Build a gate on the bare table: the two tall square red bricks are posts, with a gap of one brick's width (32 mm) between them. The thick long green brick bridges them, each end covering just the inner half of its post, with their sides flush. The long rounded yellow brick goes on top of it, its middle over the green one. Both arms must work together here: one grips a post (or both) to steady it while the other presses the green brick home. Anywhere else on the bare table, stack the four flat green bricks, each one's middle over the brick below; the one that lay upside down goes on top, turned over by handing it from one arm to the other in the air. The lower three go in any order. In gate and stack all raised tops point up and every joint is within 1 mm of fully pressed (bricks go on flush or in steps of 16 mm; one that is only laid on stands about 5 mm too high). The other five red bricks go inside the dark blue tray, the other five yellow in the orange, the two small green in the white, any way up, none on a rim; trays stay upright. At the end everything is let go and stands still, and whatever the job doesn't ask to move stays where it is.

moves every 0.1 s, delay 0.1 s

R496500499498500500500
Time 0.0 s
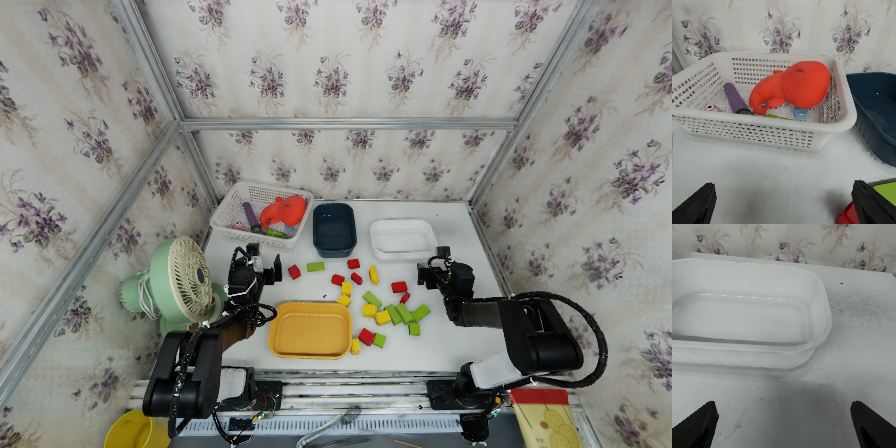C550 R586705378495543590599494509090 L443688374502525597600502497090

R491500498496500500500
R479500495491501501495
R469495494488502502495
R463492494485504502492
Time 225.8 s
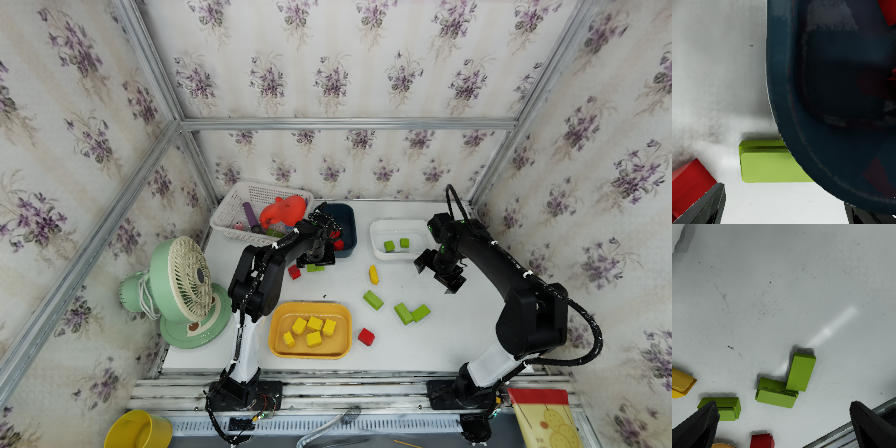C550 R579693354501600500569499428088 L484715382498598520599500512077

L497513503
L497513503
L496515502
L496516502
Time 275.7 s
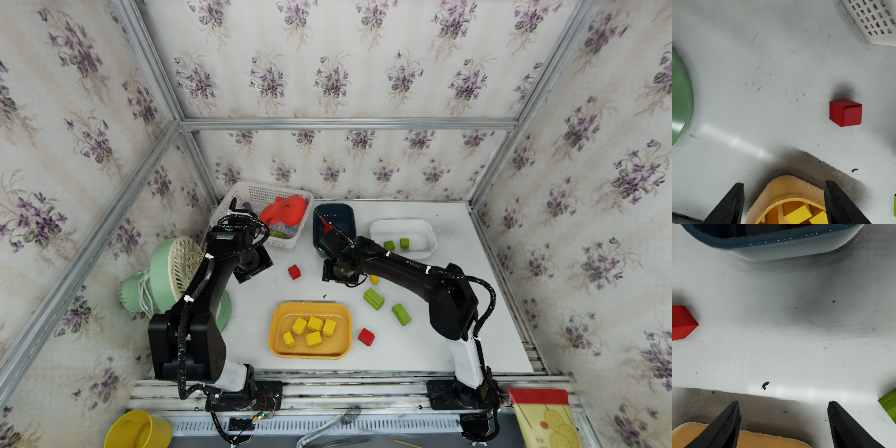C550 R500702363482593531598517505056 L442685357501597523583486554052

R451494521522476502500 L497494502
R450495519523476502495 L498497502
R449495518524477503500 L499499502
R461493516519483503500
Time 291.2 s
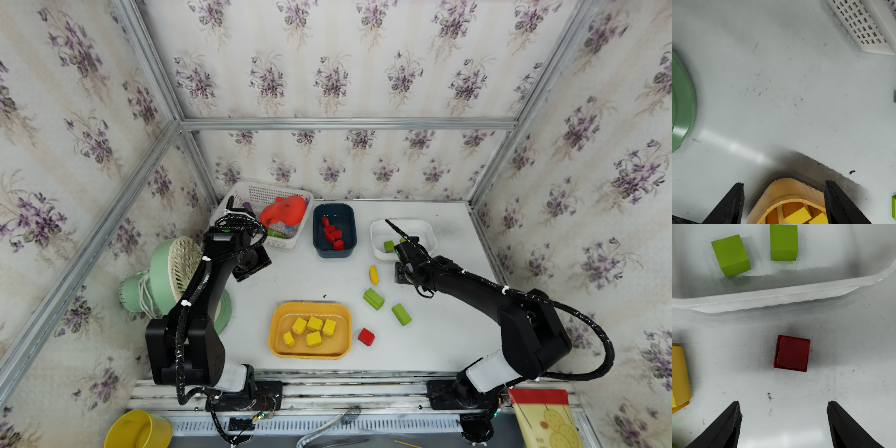C550 R564703365513587547599489494057 L441683358501597526583485553052

R490494451474477496495
R489497451475476497494
R488499453476476499500
R491498464482482500500
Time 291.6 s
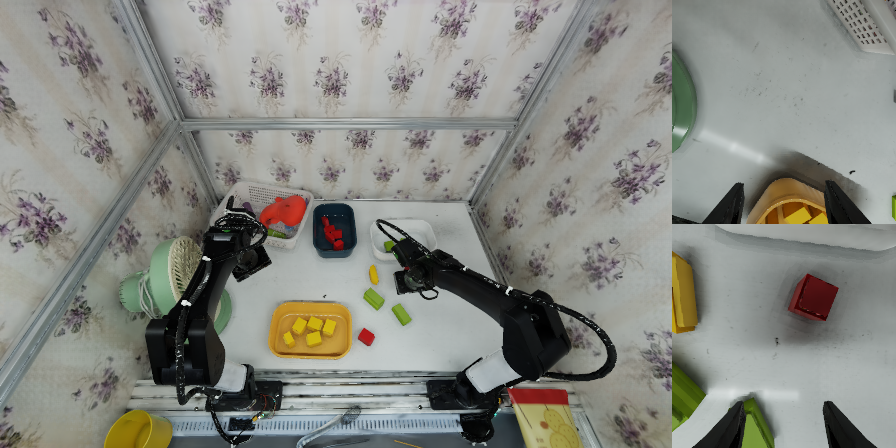C550 R561703354509596528598486516050 L441683358501597526583485553052

R491499468484483501500
R491500471485484502500
R490501473485484502500
R492500478488487502500
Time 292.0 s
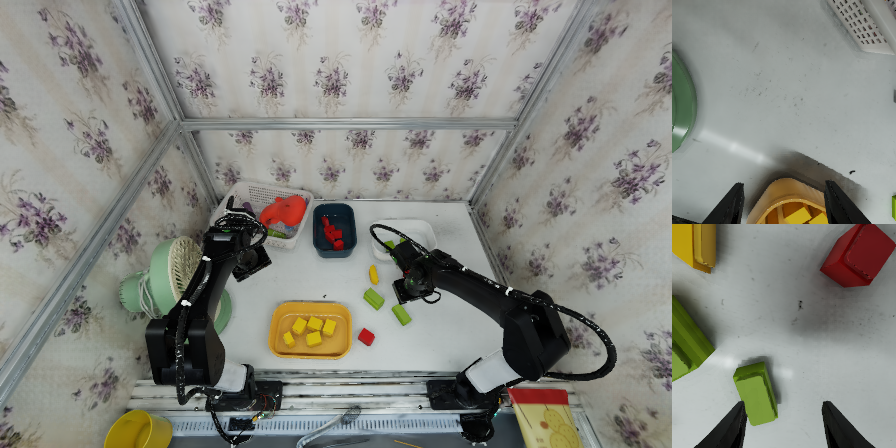C550 R559705346505599516595490530050 L441683358501597526583485553052

R493500480489489501500
R493500482491490501500
R494500482491490501500
R494500483491490502500
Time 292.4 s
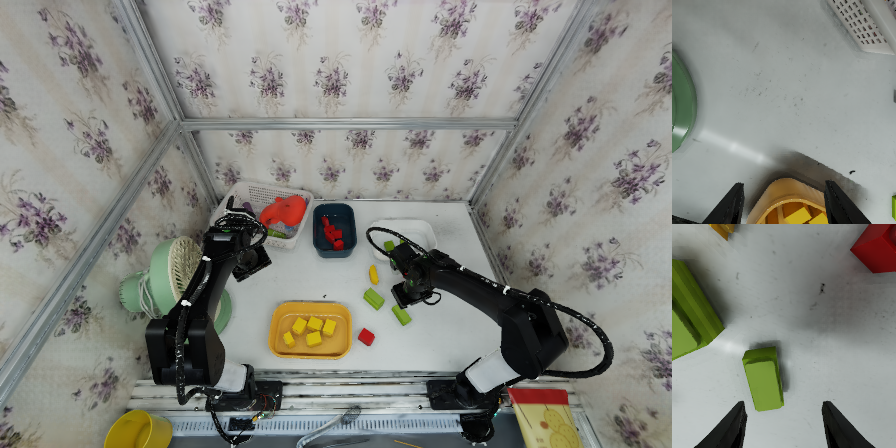C550 R558706343504599510592493537050 L441683358501597526583485553052

R495500484491491502500
R495501484491492501500
R496501483491492501500
R496499485493493501500
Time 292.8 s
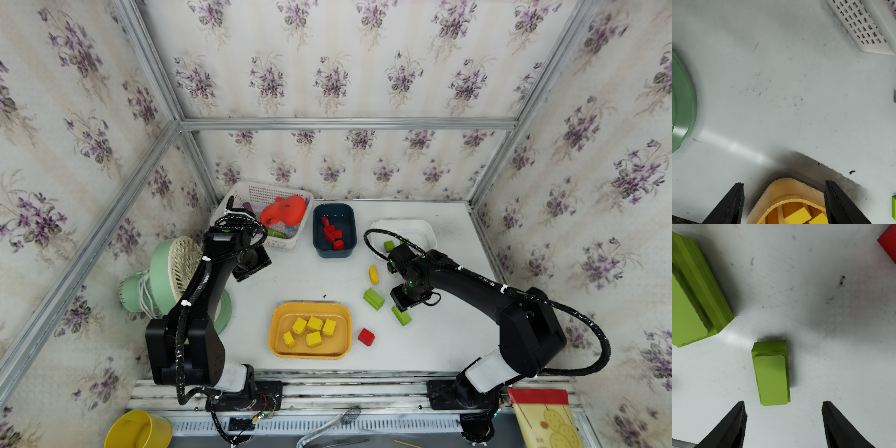C550 R557707341502600505591496542050 L441683358501597526583485553052

R497498488494494501500
R498497489495495501500
R498497490495496501500
R498497490496497500500
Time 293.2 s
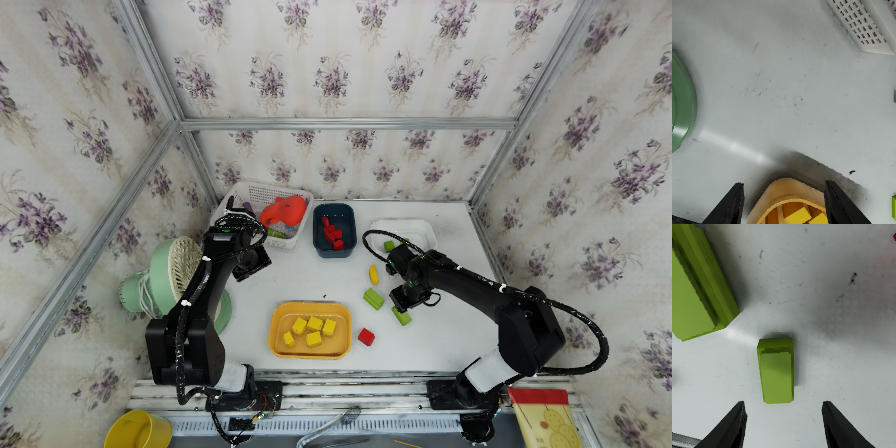C550 R557707340501600504590497545050 L441683358501597526583485553052

R499497490496497500500
R499497492497497500500
R499497495498498501500
R499497498
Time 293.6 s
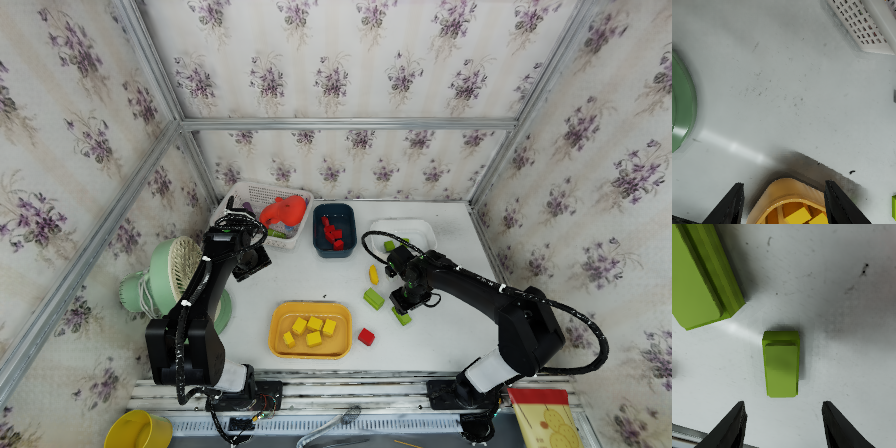C550 R557707338501600500588499547050 L441683358501597526583485553052

R499497500
R499498501
R499498502
R499498502
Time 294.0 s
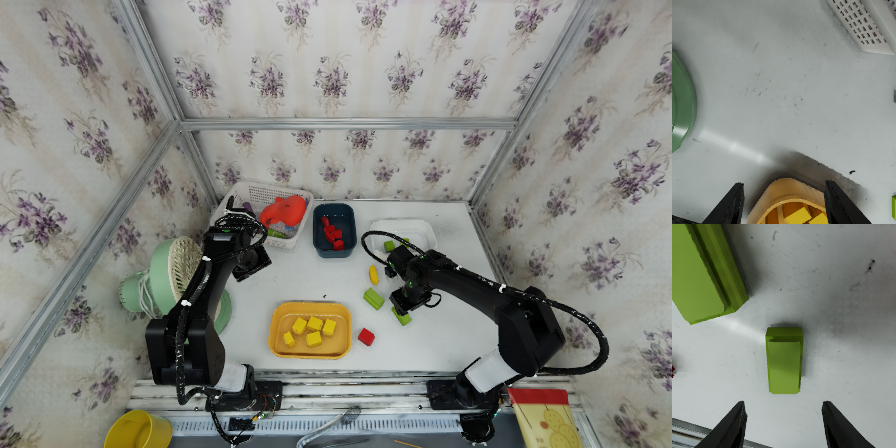C550 R556707338501600500588500547050 L441683358501597526583485553052

R499498502
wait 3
R500506501
R501514501
R501522500
R502527498
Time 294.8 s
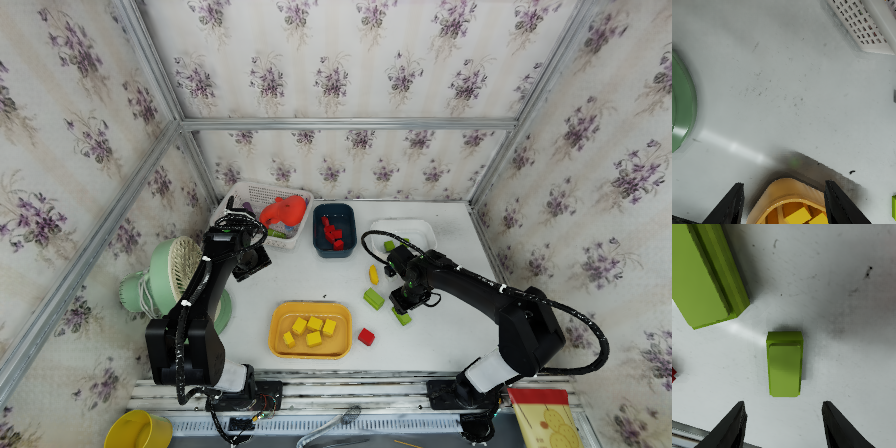C550 R556708338500600501588500547050 L441683358501597526583485553052

R502527498
R502526499
R502524499
R502521499
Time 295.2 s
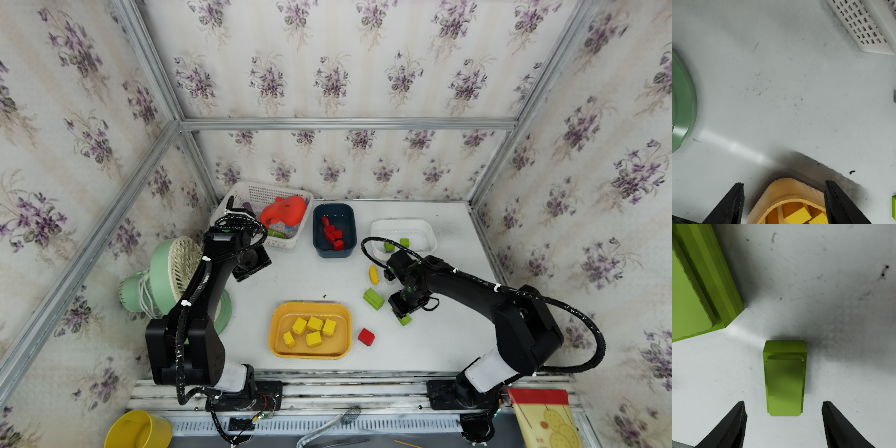C550 R556713338499600502588500547050 L441683358501597526583485553052

R503519499497501499500
R503519498497501498500
R504520496497501498500
R504521495497500498500
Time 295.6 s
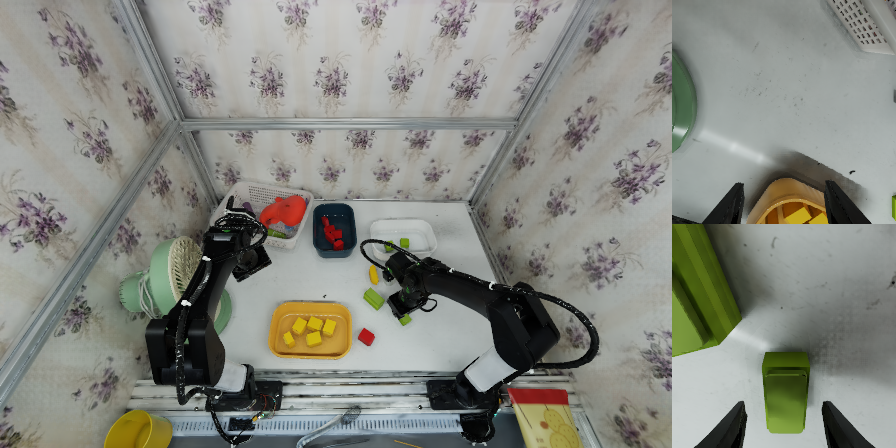C550 R555716339499600502588500547050 L441683358501597526583485553052

R505518495497501498500
R504515496497501498500
R504512496497501498500
R505512495497501498500
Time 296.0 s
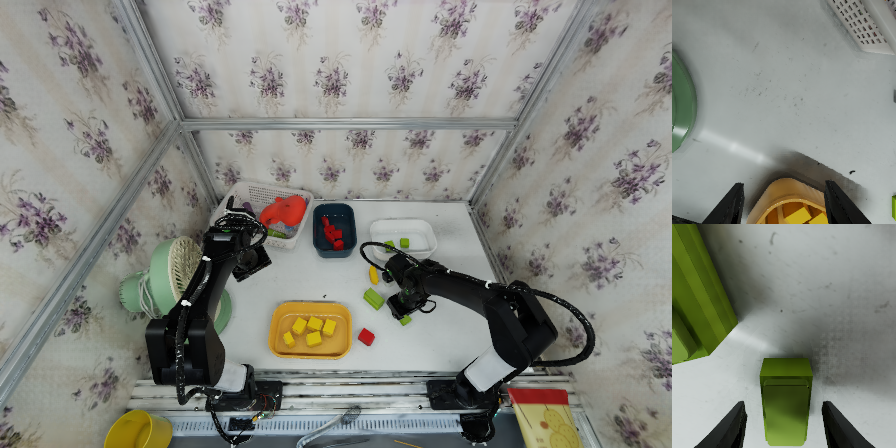C550 R555717339499600503588500547050 L441683358501597526583485553052

R505511495497501498500
R505511495497501498500
R505510495497501498500
R503506497
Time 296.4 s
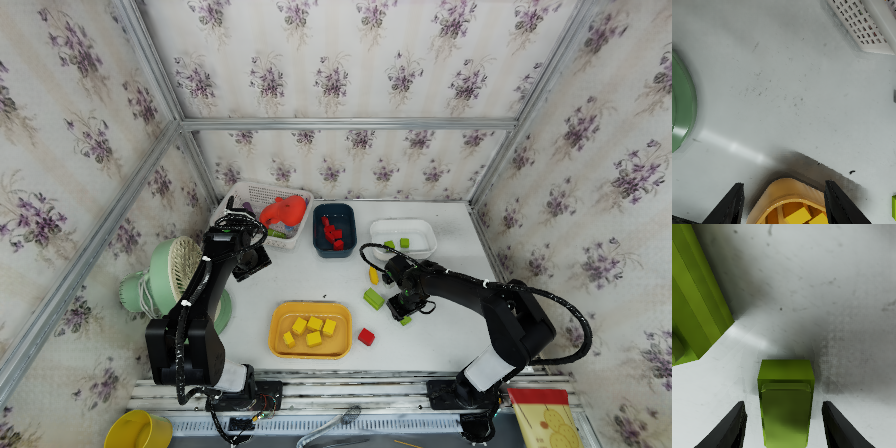C550 R556719338500600500588500547050 L441683358501597526583485553052

R501502499
hold
hold
R501500500500500500460
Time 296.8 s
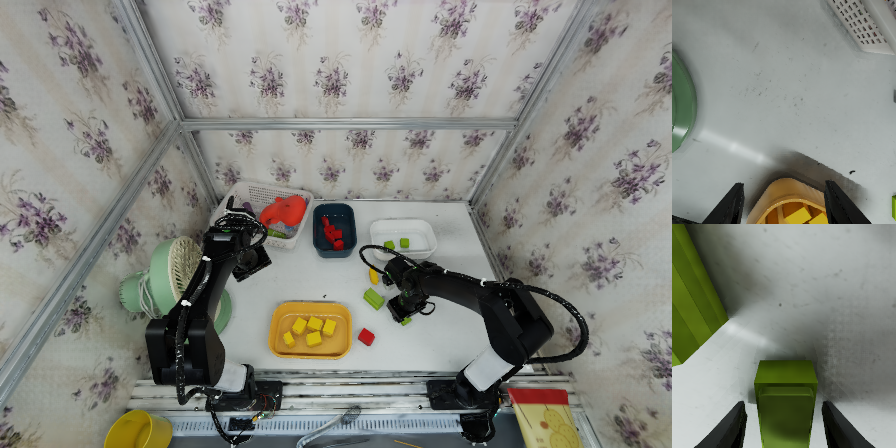C550 R556720338500600500588500547050 L441683358501597526583485553052

R500500500500500500460
R500500500500500500469
R501500500500500500470
R500500500500500500470
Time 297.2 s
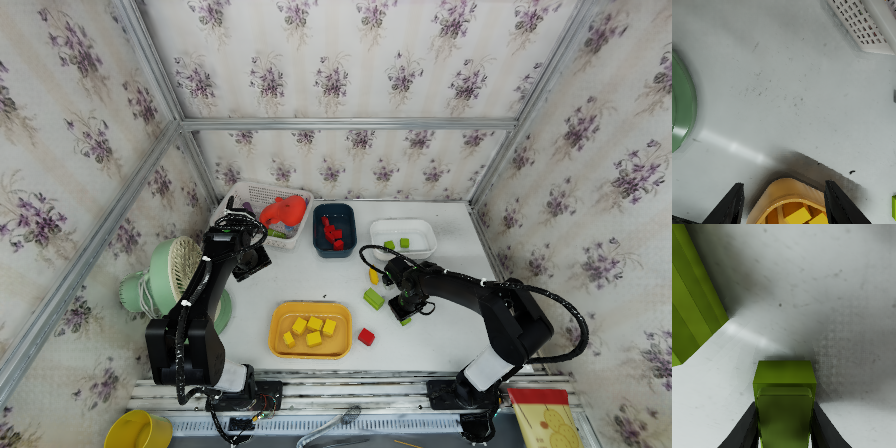C550 R556720338500600500588500547031 L441683358501597526583485553052

R501497500 L502500498500502500500
R501493500 L505501497500504501500
R506484501 L513502494499510504500
R509474504 L518503490499516506500
R520467510 L522503487499519507500
R527463515 L519503485499519508500
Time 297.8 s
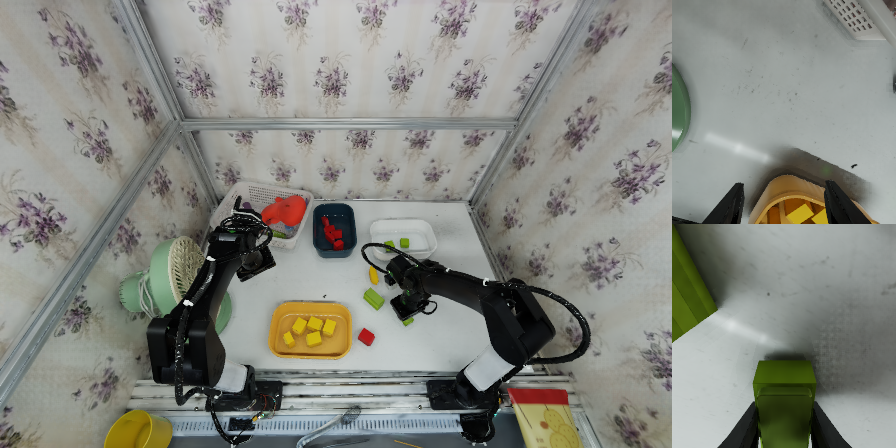C550 R559717338501600499589500545031 L447684357501597525590488543052

R534465515 L516501486500518508500
R524475509501496500490 L509501489500513507500
R524477508500495499490 L508502489499512507500
R527476510500495499490 L509502489499513507500
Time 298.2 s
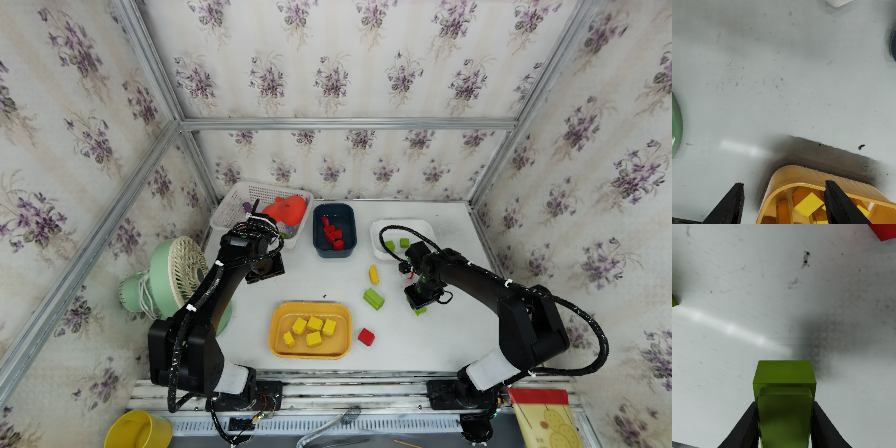C550 R568710342500600499590500543031 L452684354499597525595493529052

R534472514501495500490 L513503487499516508500
R530475513502496500490 L510502487499513506500
R529475510502495500490 L510502487499513507500
R531474510501494499490 L510501487499514507500
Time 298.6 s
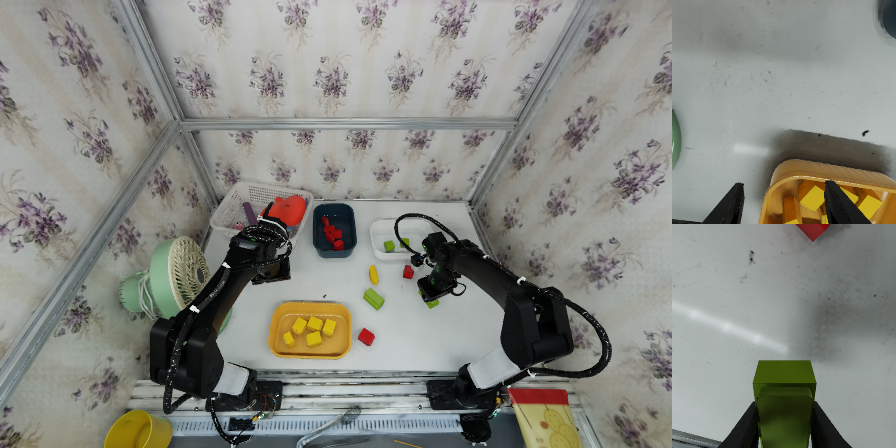C550 R579705347500600498590501543031 L456685352498597525599498516052

R535471514502495499490 L514502486499516508500
R529475511502495499490 L509502488499513506500
R528478509500495499490 L512502486498516508500
R530480508499494499490 L516503484498519509500
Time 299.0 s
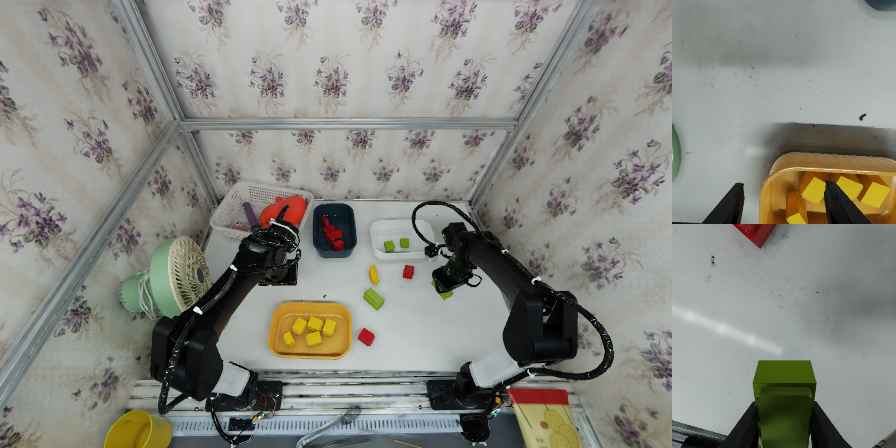C550 R589698351500600501590500543031 L462686350497597524600503501052

R523483508499495499490 L513502486498517508500
R518486506499496499490 L514503486498518509500
R512490502498495499490 L515504485498520510500
R507492501499496499490 L521505484497524511500
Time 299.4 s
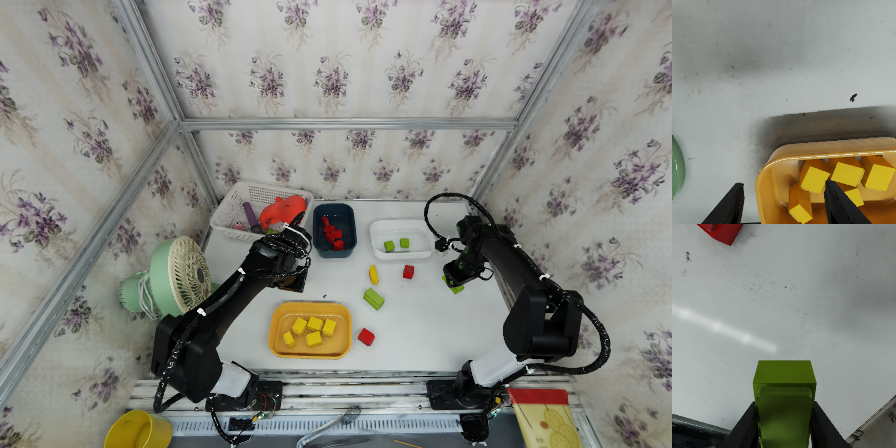C550 R595695354500600500590500544031 L469686346495597524598509482052

R505493501500497499490 L524506483496526512500
R503494500 L523507484496526512500
R502494500 L523504486497526512500
R502494501 L524502487498526511500
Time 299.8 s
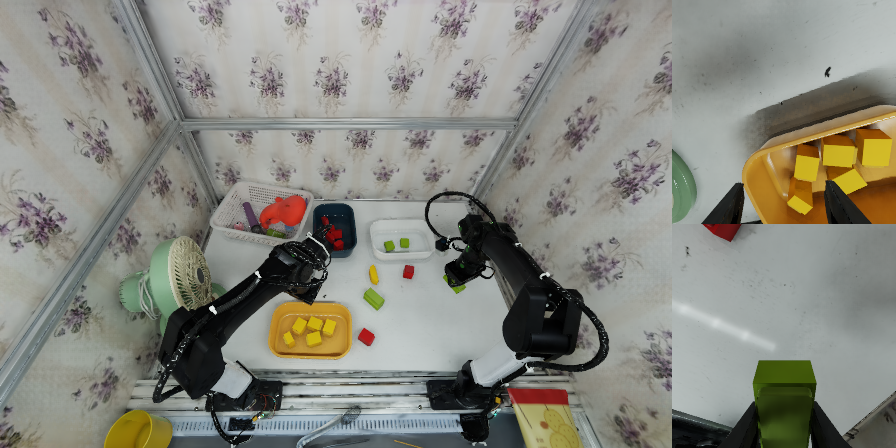C550 R596695354500600500589500545031 L478689340492597522588517455052

R502494501 L524501488498526511500
R502494501 L524502487497526511500
R502496501 L524502487496527512500
R501498500 L524502487496527512500
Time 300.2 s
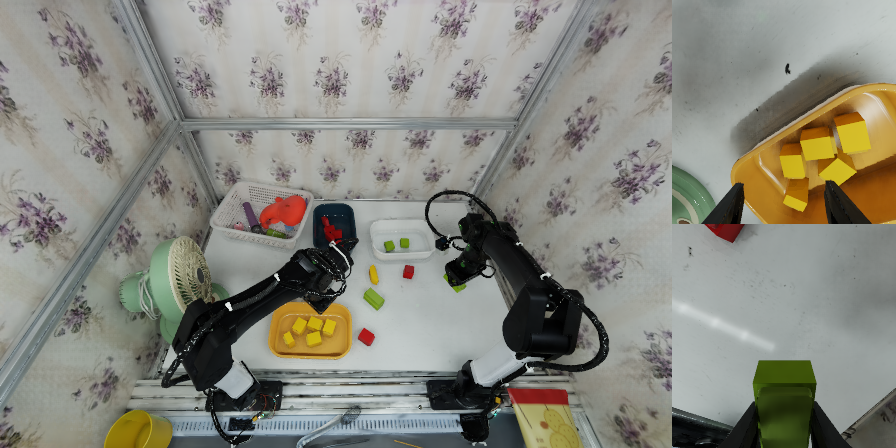C550 R596693354500600500588500547031 L488689337490597522571522433052

L523502486496527512500
L523502486496527511500
L523502485496527511500
L523503486495527511500
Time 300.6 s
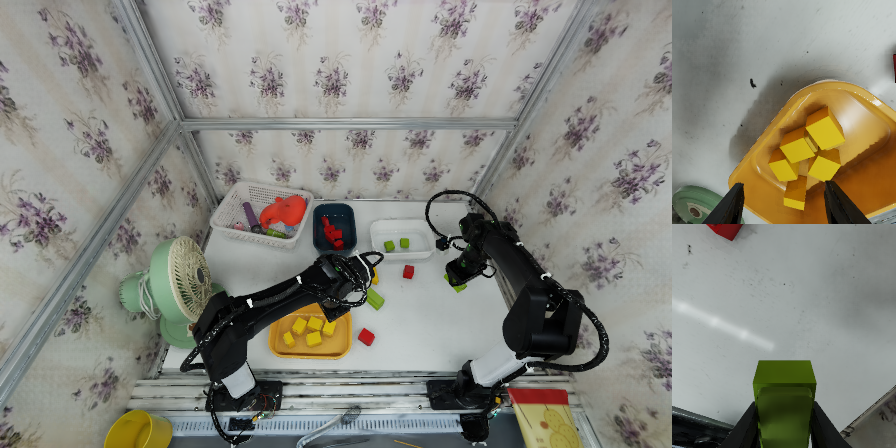C550 R596693354500600500588500547031 L498691332488597522548525416052

L522504486495527512500
L522505486495527512500
L521506485495528512500
L520507485494528512500
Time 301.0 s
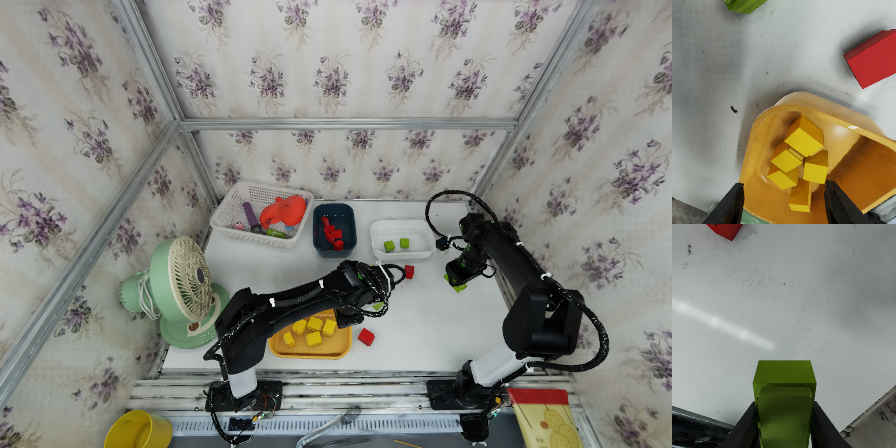C550 R596693354500600500588500547031 L508692328485597521521524405052

L520509486494528512500
L519511486494528512500
L519512486494528512500
L518514486493528512500
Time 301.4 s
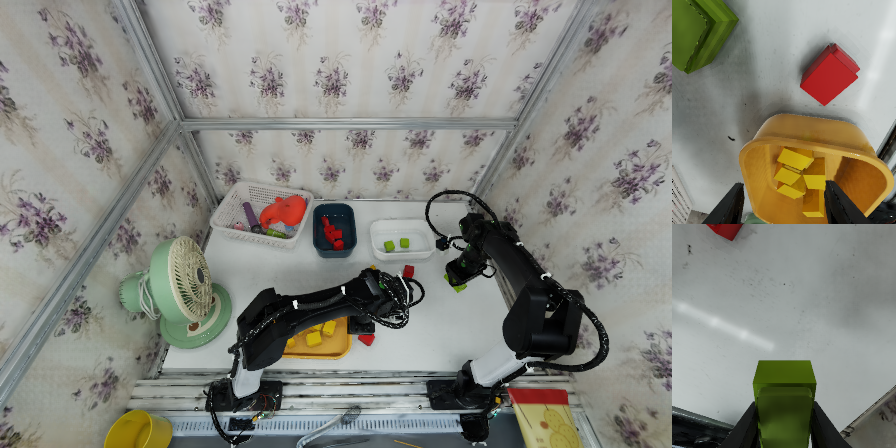C550 R596693354500600500588500547031 L516696324483596520492519402052

L519514487493528512500
L516515487493527512500
L513514488494524511500
L509512489494521510500
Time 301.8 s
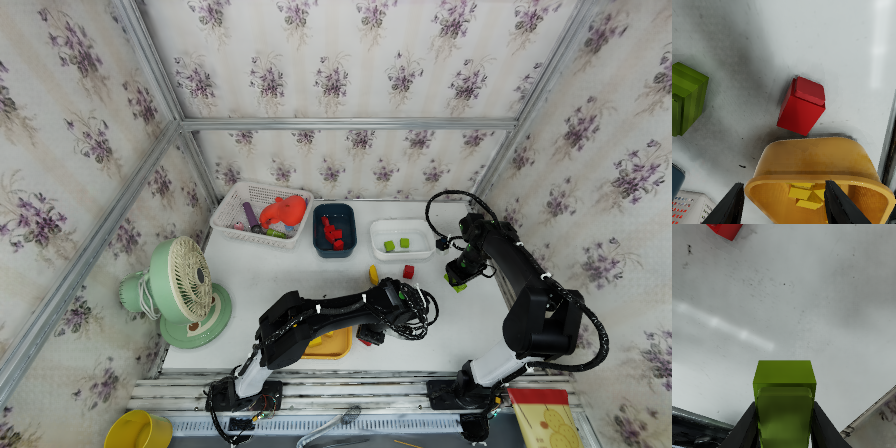C550 R596693354500600500588500547031 L524701321480596520466512407052

L506509491495518509500
L504508492496515508500
L502507492496512507500
L501507493496511507500
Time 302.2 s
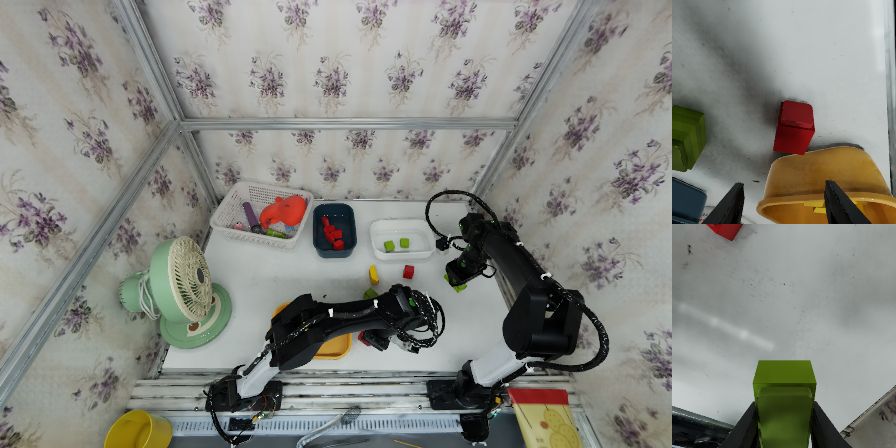C550 R596693354500600500588500547031 L528704319479596520452508412052

L501506494496510507500
L501506493496509507500
L500506492496509507500
L497505493497507506500
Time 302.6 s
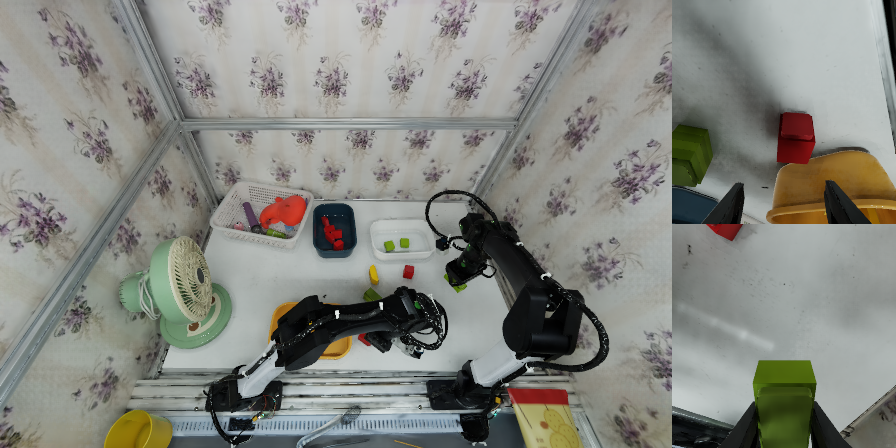C550 R596693354500600500588500547031 L530705318478596520446505416052

L495504494497505505500
L494502495498503505500
L494502495498502505500
L494502495498502505500
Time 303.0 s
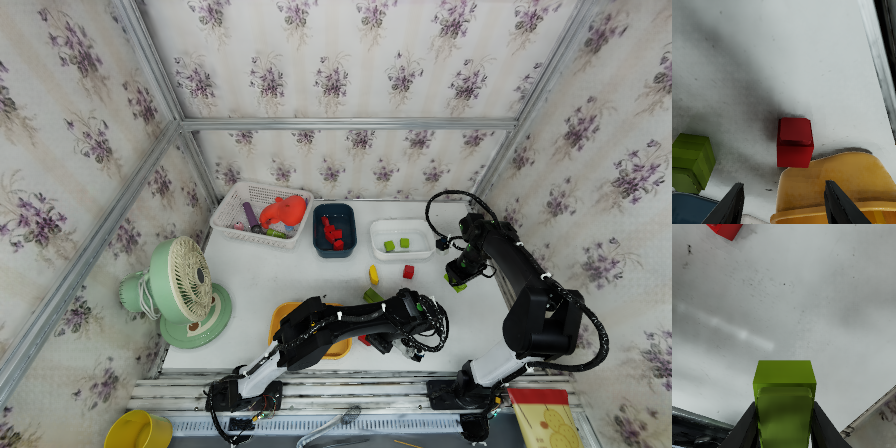C550 R596693354500600500588500547031 L531705318478595520443504418052

L494502495498502504500
L494502496499501504500
L496502497
L497502498
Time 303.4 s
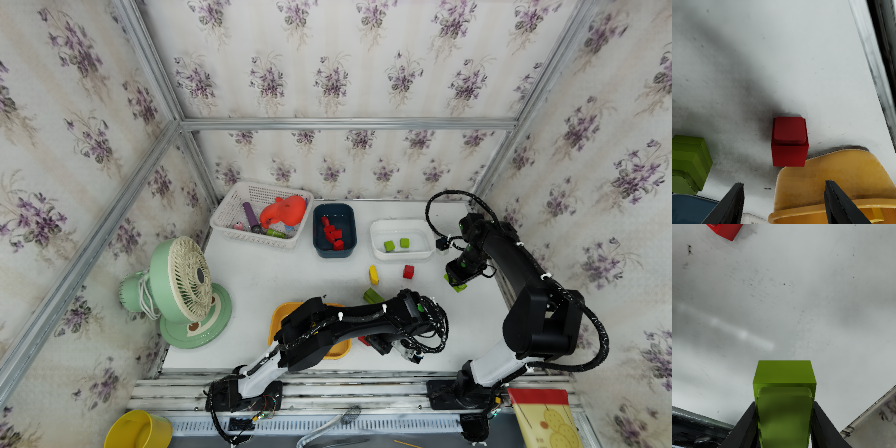C550 R596693354500600500588500547031 L530706317475595519442501419052

L498501499
hold
hold
hold
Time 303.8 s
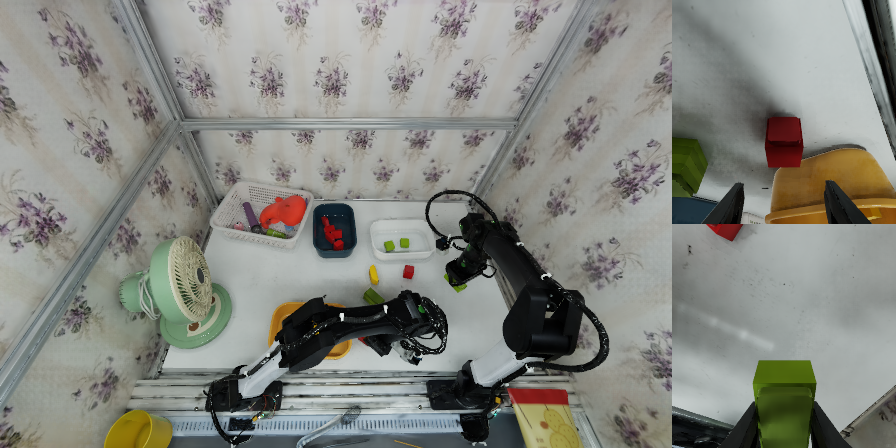C550 R596693354500600500588500547031 L529706316474595519442500419052

L498507502
L496514504
L494521506
L496522508
L499519509501500497500
L501515510501500496500
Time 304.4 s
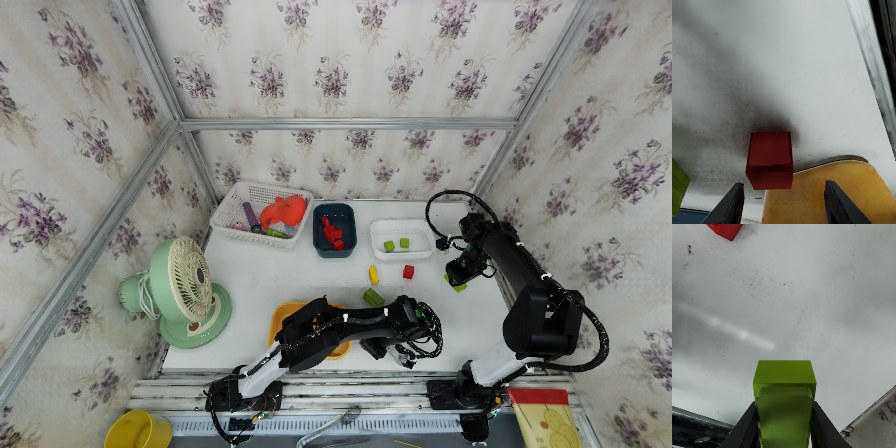C550 R596693354500600500588500547031 L526713316471594518441497419052

L501513510501499496500
L501509509501499497500
L501507508501500497500
L501508508501500497500
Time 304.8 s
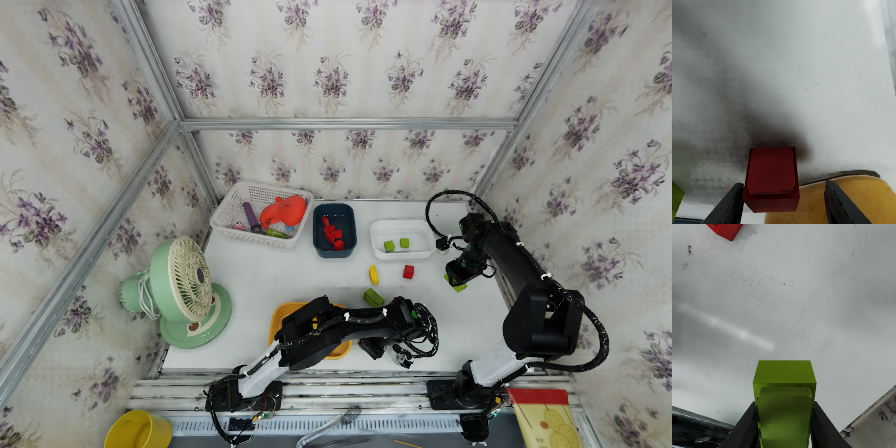C550 R596693354500600500588500547031 L526716317472594518441498419052

L499510508
L499510508
L499507508
L500505507
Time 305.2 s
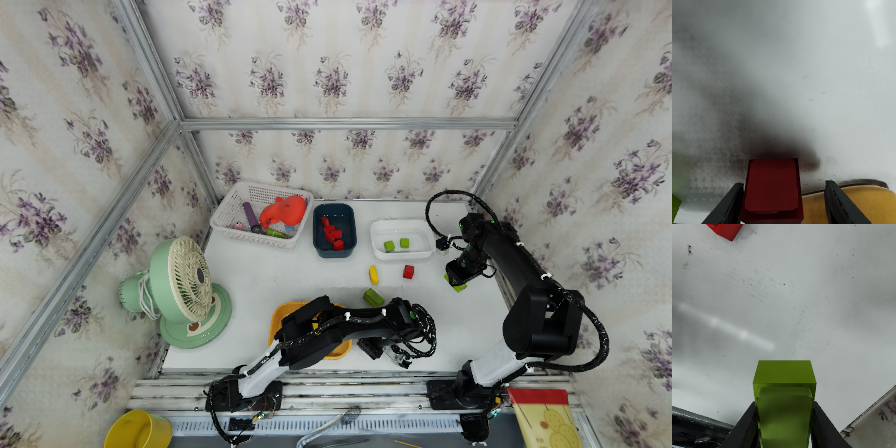C550 R596693354500600500588500547031 L525719317472594518441498419052

L501503507
L501501507
L500501506
L500501506
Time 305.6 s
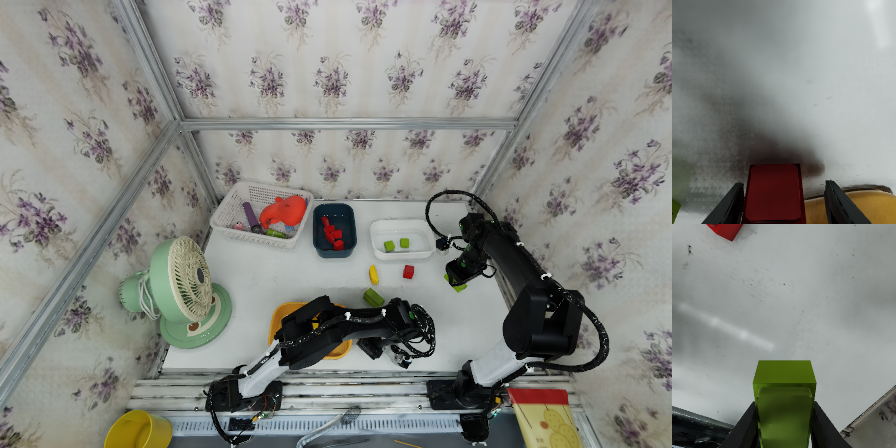C550 R596693354500600500588500547031 L525719318473595518441499419052

L499501505
L500500503
hold
L501498500
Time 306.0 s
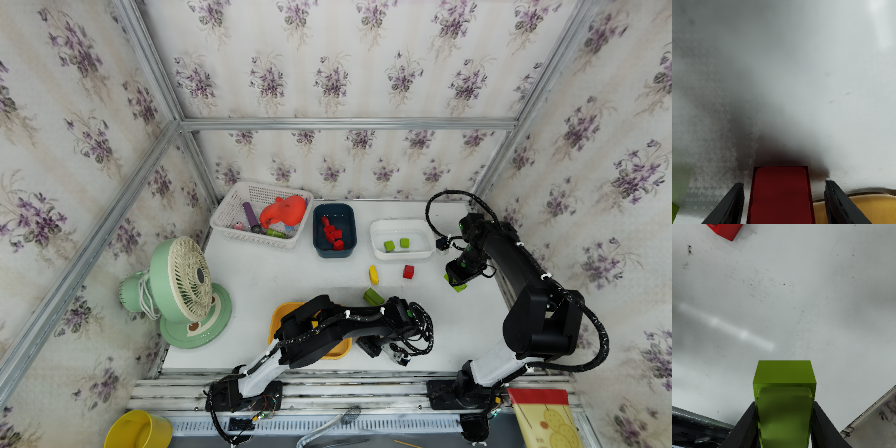C550 R596693354500600500588500547031 L525720319473595519442499419052

L501497500
L500497500
L500497500
L500498500
L500498500
L500498500
L500498500
L500498500500500500460
L500498500500500500460
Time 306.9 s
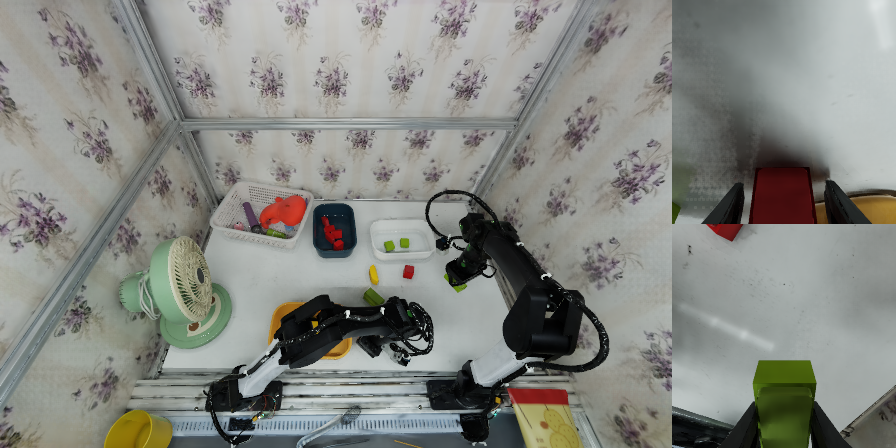C550 R596693354500600500588500547031 L525720319473595519441500419034

L500498500500500500467
L500498500500500500470
L500498500500500500470
L500498500500500500470
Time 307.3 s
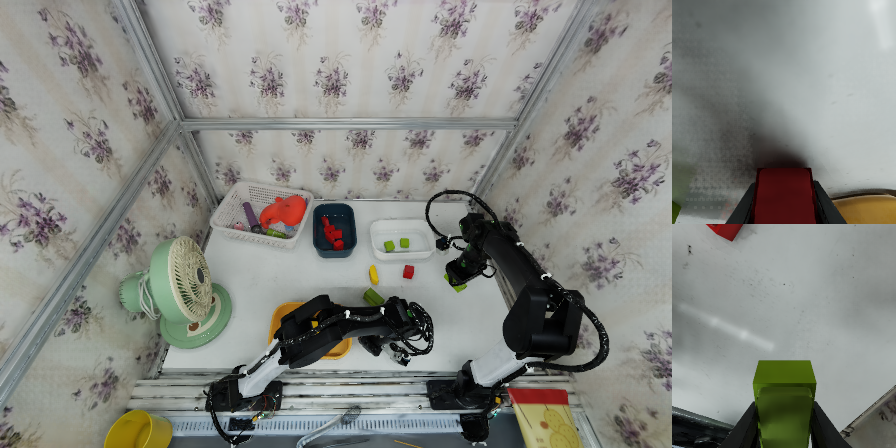C550 R596693354500600500588500547031 L525720319474595519441500419031

R505500500 L500495500
R509500500 L500492500
R522500500 L504484503503498498490
R532500500 L509476507505496495490
R538500501 L518476514509491490490
R539501501499496500490 L524479519513487487490
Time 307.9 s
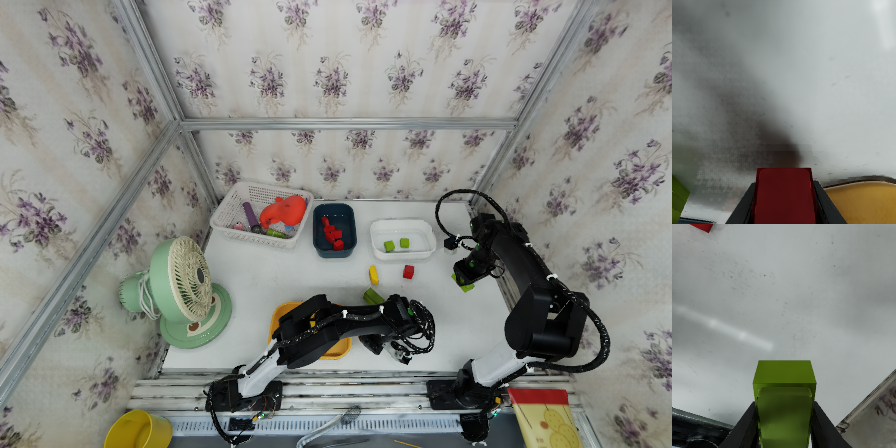C550 R606692354500600502590499543031 L527715321477595521443504418031

R529503501498495500490 L527485522515483484490
R520507500497495501490 L529488525516481482490
R508509498495495501490 L532489527516480480490
R502509498496495501490 L535488528516480478490
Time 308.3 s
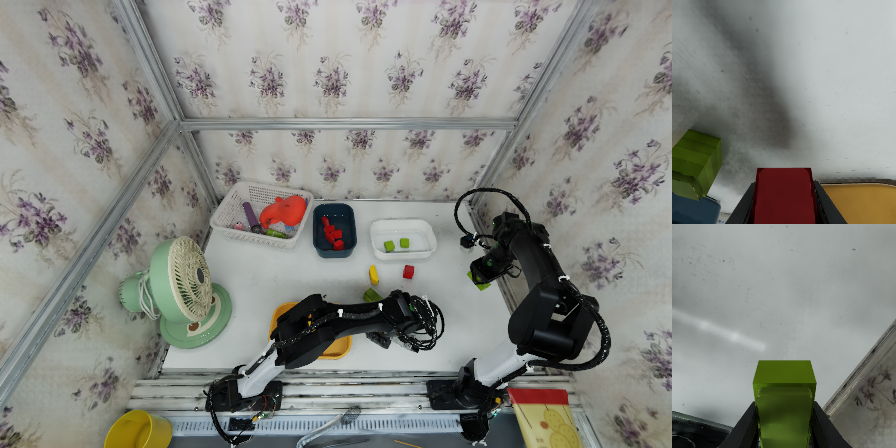C550 R614691354501600503590497544031 L533711326485594531457522413031

R499508499496496501490 L536489529516480477490
R499508499496497501490 L536491528516480476490
R499508498496498501490 L536492528516480476490
R499508498496498501490 L536493528515479475490
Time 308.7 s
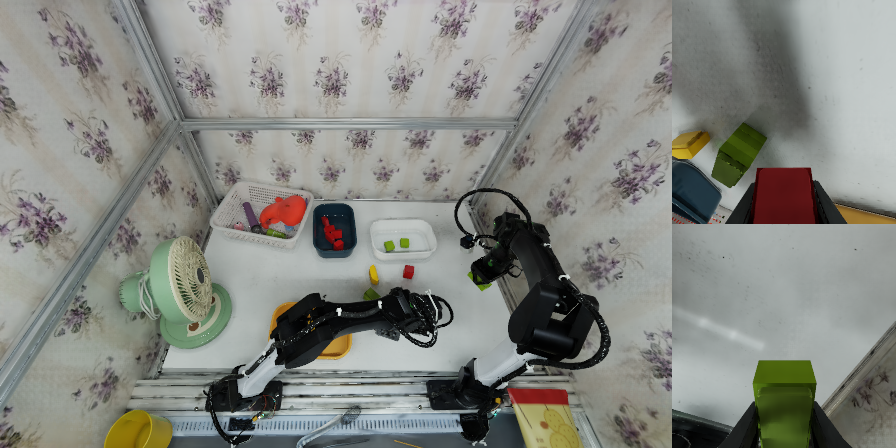C550 R615691354501600503589498545031 L540708332495591542477540411031

R499507498497499501490 L535494529515479474490
R499504499 L535496529514479474490
R500502499 L534499529514480473490
R500502499 L532502528513480473490
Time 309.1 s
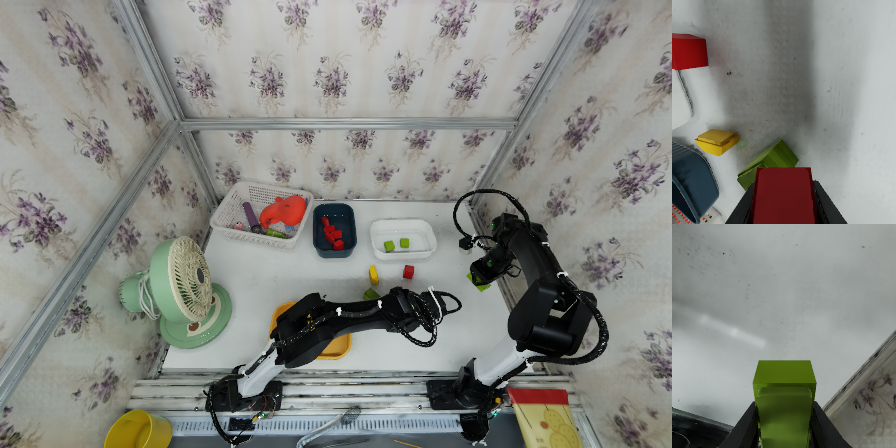C550 R614693354501600501589499546031 L548705338506585553502553415031

R499501499 L530505527512480474490
L527507526511480474490
L526509526511480474490
L524512525511480474490
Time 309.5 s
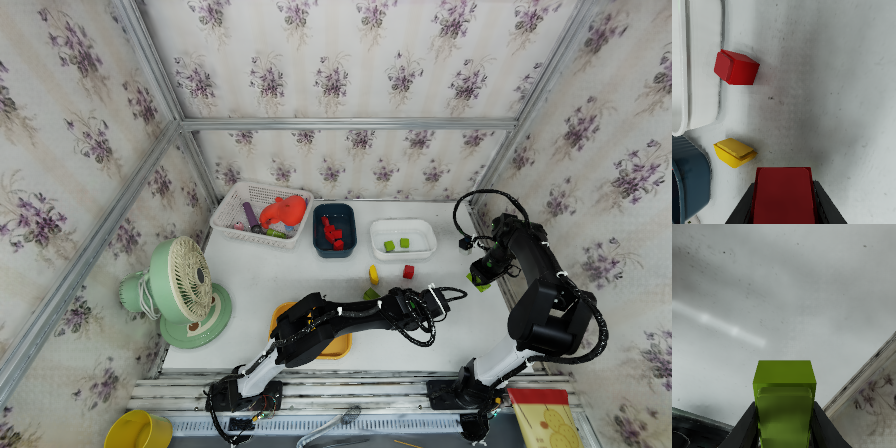C550 R614693354501600500589499546031 L554702344516576563528557423031

L523513525510480473490
L522512525510481472490
L521511524510481471490
L520509524510481471490
